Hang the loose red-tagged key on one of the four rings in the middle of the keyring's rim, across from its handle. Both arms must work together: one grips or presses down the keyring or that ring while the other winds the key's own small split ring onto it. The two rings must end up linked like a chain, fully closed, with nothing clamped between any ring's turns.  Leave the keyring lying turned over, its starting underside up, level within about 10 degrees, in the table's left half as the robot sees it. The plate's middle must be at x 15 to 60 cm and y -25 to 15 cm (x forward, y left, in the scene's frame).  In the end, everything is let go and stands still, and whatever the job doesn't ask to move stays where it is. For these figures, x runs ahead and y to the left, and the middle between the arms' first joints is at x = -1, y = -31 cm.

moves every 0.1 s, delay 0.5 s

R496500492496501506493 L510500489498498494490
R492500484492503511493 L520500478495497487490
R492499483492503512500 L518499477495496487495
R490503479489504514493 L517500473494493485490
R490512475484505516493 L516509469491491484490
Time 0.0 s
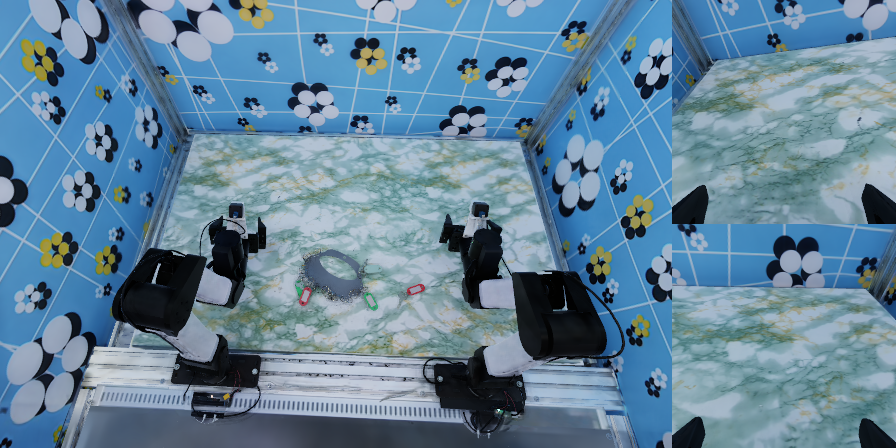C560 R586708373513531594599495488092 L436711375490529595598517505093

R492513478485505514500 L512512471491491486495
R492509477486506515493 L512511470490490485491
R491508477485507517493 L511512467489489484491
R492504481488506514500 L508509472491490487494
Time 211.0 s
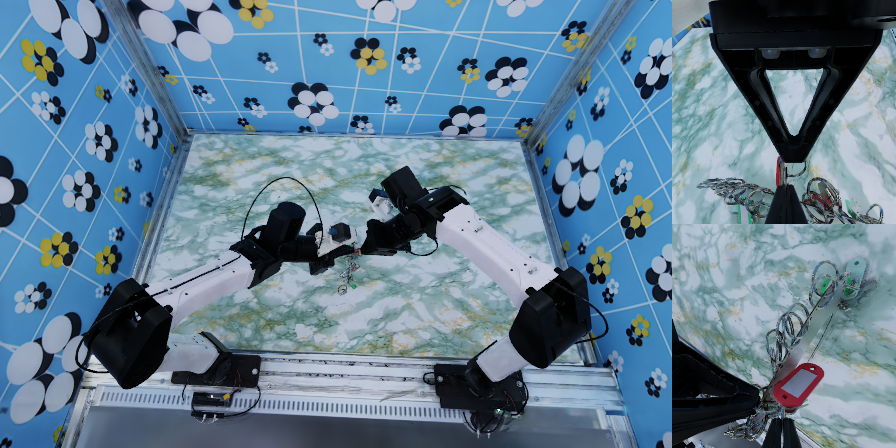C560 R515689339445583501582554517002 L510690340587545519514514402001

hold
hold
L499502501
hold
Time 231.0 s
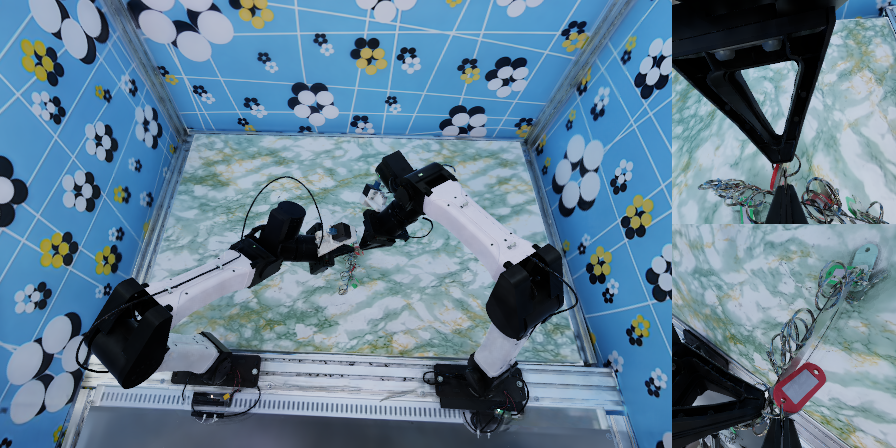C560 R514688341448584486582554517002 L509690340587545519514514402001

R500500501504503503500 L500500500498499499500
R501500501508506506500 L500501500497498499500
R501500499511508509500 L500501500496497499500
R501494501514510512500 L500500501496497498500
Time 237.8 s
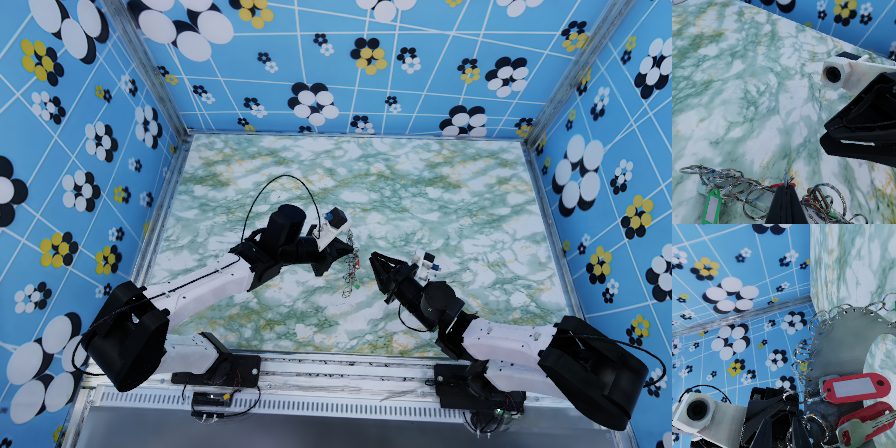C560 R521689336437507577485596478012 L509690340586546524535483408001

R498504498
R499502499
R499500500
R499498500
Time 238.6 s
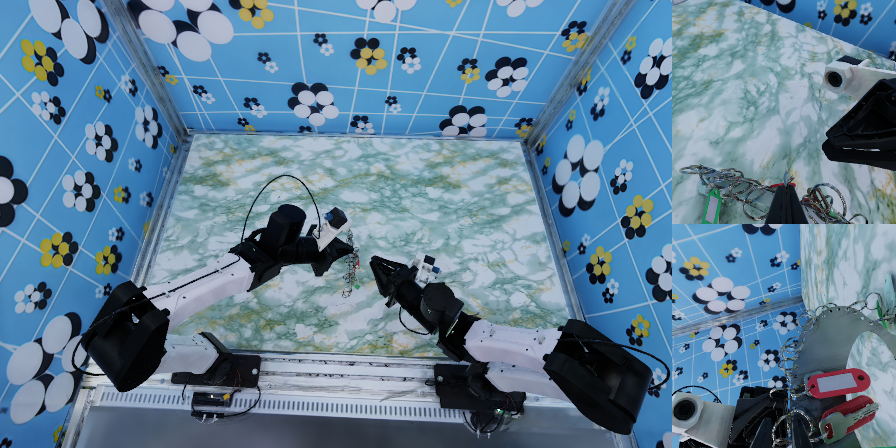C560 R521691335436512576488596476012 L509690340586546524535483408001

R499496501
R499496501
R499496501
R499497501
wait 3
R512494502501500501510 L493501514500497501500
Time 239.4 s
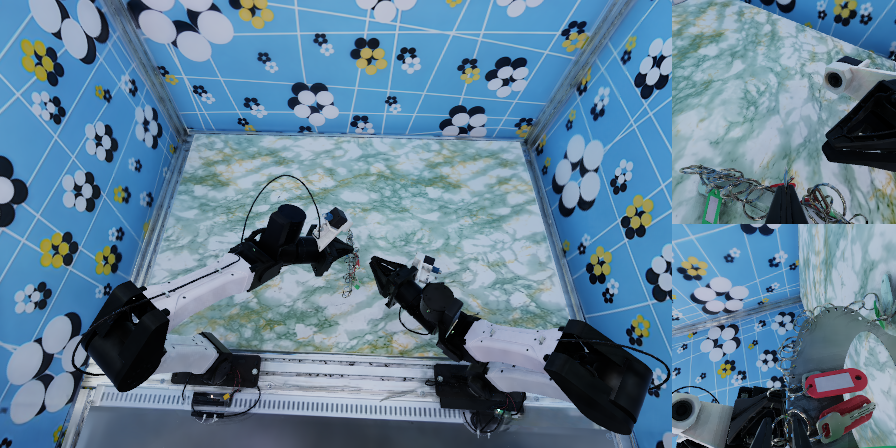C560 R521691335436512576488596476012 L509690340586546524535483408001

R523488505501500501510 L486502527501494502500
R523490503500499500506 L486502528501494502500
R525499501497498497509 L485502534502492503500
R523510499494496493509 L485502537502492503500
R519513499493496493505 L487501533502493503500
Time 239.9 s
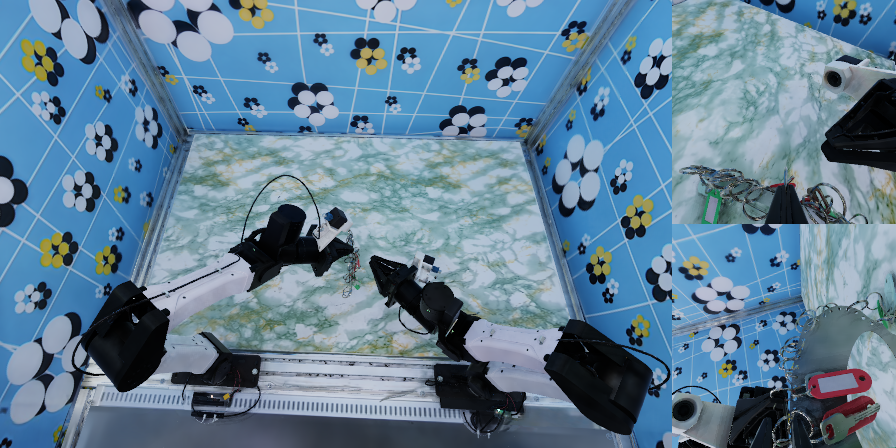C560 R521690335436511576488596476016 L509690340586546524535483408001

R520510499493495494509 L485501536502493503500
R520508499493494494508 L484502539502492504500
R517507499494494495500 L486502535501493504500
R517501498495494497509 L484503536501493504500
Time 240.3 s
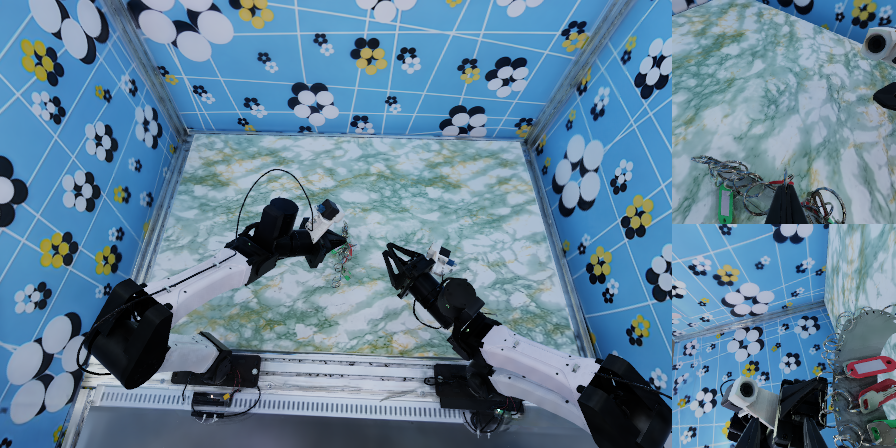C560 R531680338439503579482597483029 L504690349583546531542484411001

R518499498495493497509 L482504538501492505500
R515501498495494498505 L484505533501492504500
R506504496495493498500 L482506536501491505500
R494509492495492499500 L481506539501491505500
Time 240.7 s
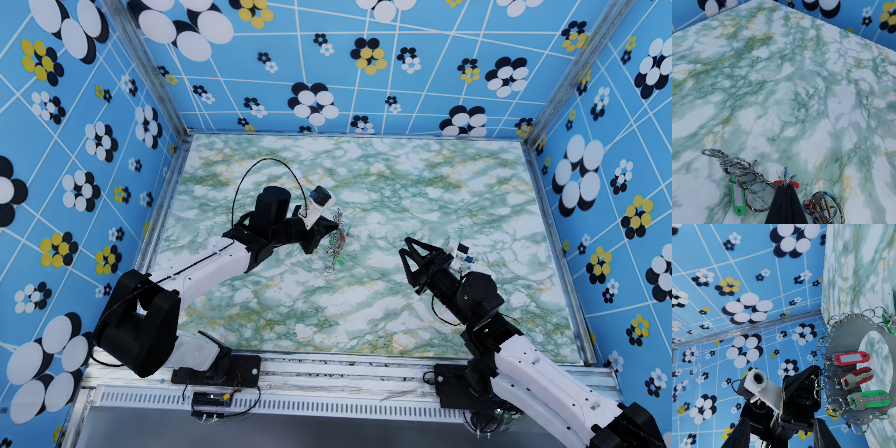C560 R541678340441505581483597482037 L499690360580547538549487414001

R494509494496493499500 L483504537501491505500
R496506496497496499500 L480505540501490505500
R497506497497497499500 L478506540501490505500
R498505498497498499500 L481507536501491505500
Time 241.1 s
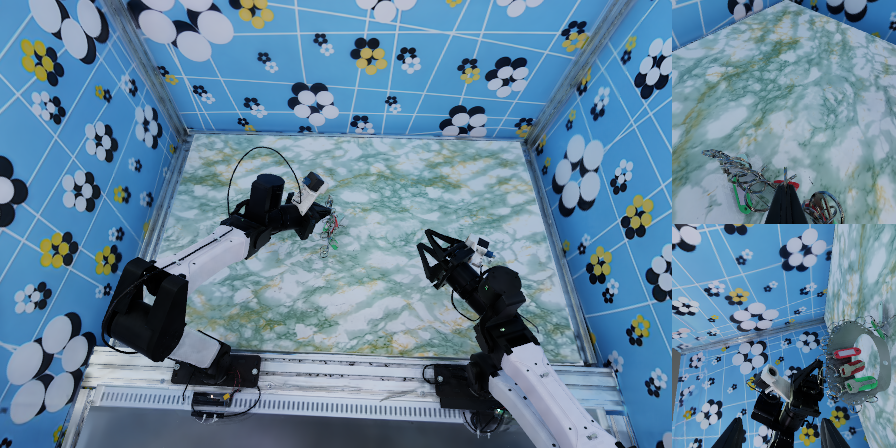C560 R547676340440506580485597481046 L495691369576548544555490417001

R499503499 L478507538501490505500
L478506540501489506500
L481505537501490505500
L478507536501490505500
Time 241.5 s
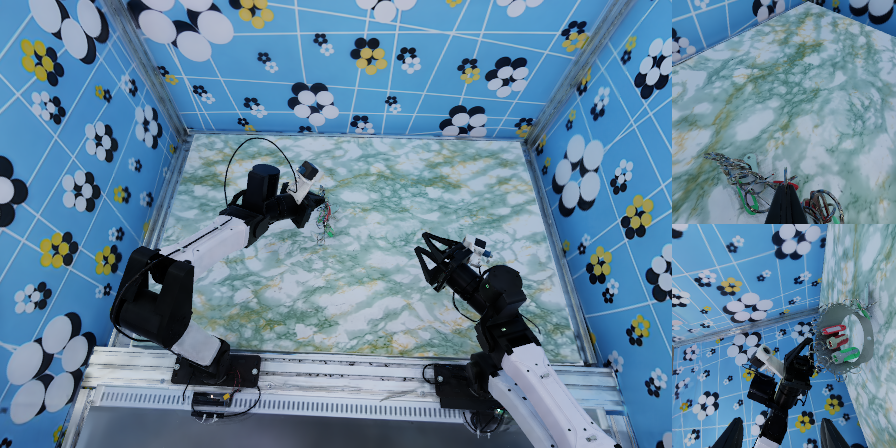C560 R546677339437508577486597479046 L491691378572548550560492421001

L476510533500490505500
L475514526500491505500
L475516518500492504500
L477517505501494503500
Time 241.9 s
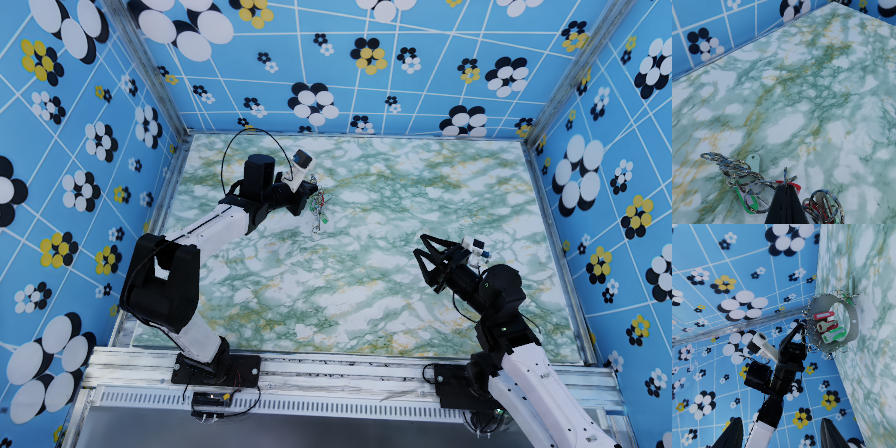C560 R545677339436510576487596477046 L486691389566549557567496426001

L478520496501495503500
L477521488501496502500
L475519483501497501500
L473522480500497501500
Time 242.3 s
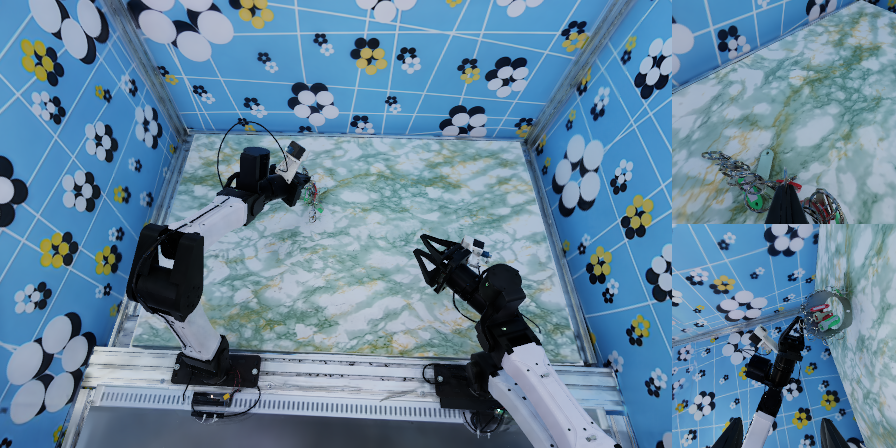C560 R545677339436510576487596477046 L480693395562550561571497430001

L473523478500497500500
L476524478500498499500
L479523477500499499500
L482518480502500498500
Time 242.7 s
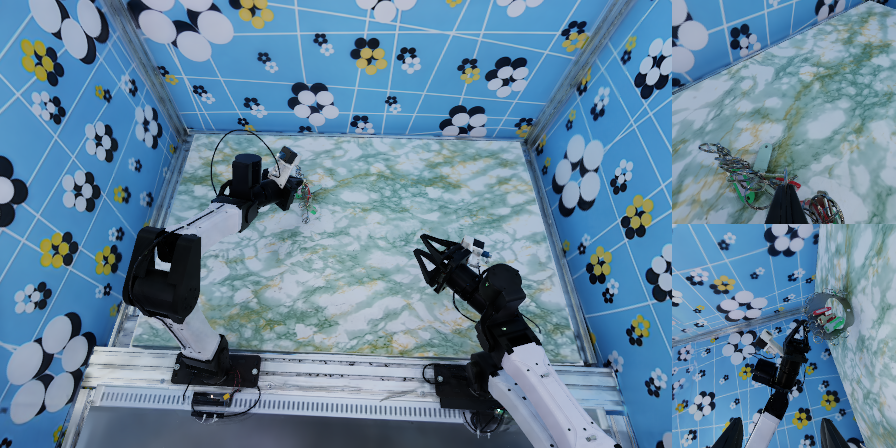C560 R545677339436510576487596477046 L474696391561546564573500431001

L482516481504500498500
L482521481503500498500
L482525481502500498500
L483529481500500498500
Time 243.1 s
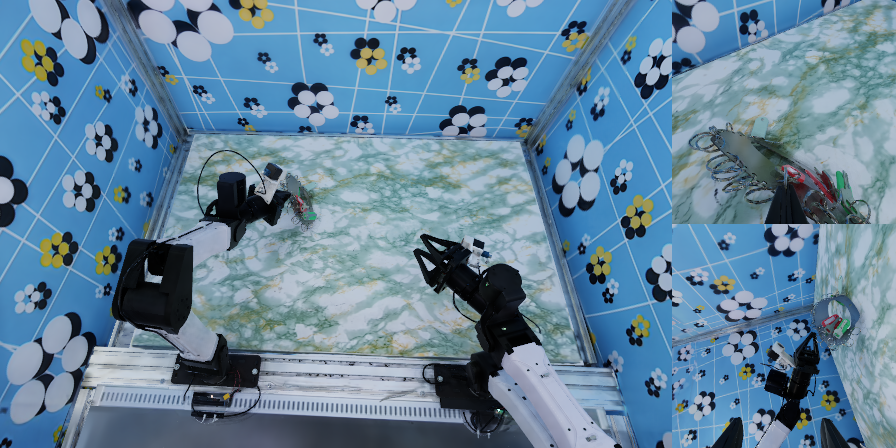C560 R545677339436510576487596477046 L467702385560545566574499433001

L483534481499499498500
L488531487497499499500
L490534488495499499500
L490537488493498499500
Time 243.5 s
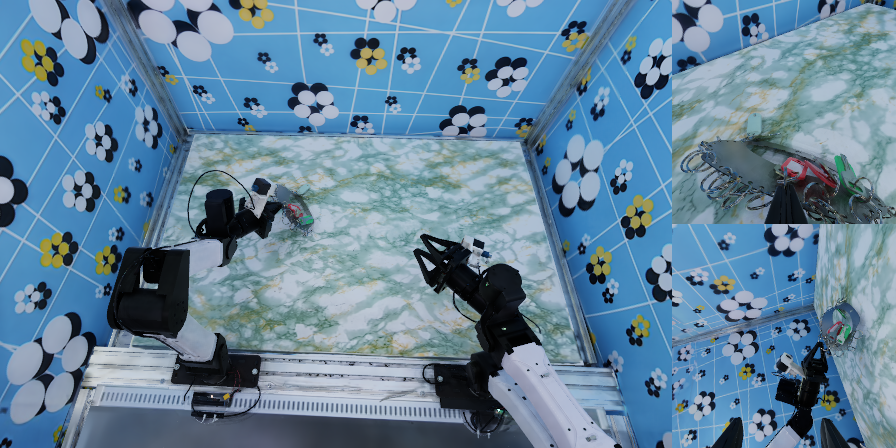C560 R545677339436510576487596477046 L462704379563537569573501432001

L490539487493498499500
L491537488491498499500
L492537489490497499500
L493537489489497499500
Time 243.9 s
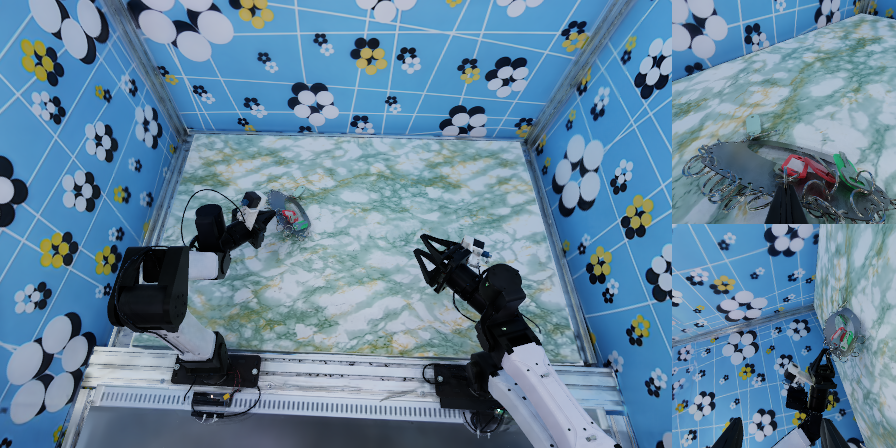C560 R545677339436510576487596477046 L458707376565529570573504431001

L492539489488497499500
L492539489488497499500
L493538489488497499500
L493538489488497499500
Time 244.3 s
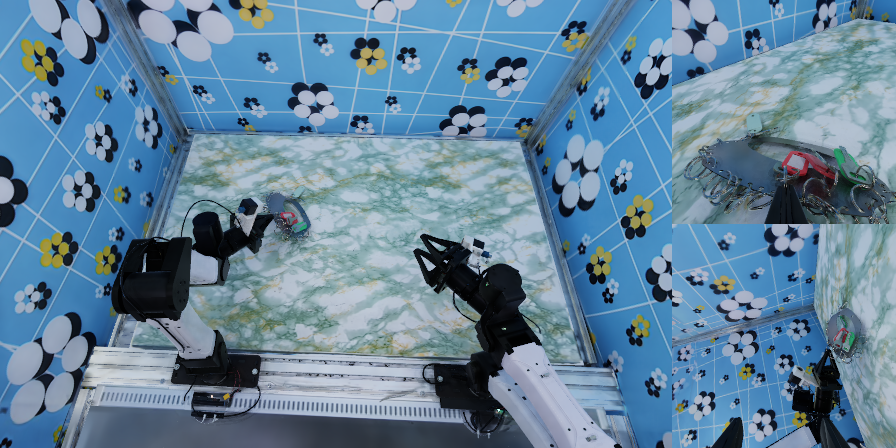C560 R545677339436510576487596477046 L457709374566526571572506431001

L494535490488497499500
L495534490487497499500
L495533491486497500500
L496532491486497499500
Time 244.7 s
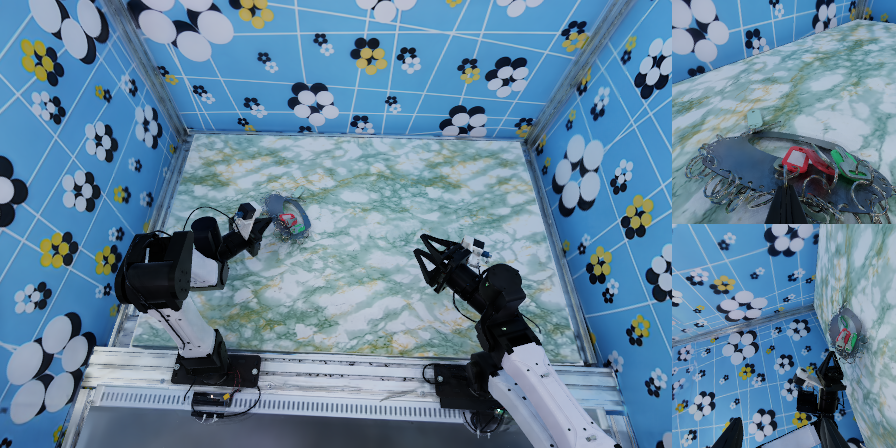C560 R545677339436510576487596477046 L456712373566524571572506431001

L496533491485497499500
L496533491485497499500
L496530491486497499500
L497525492488497500500
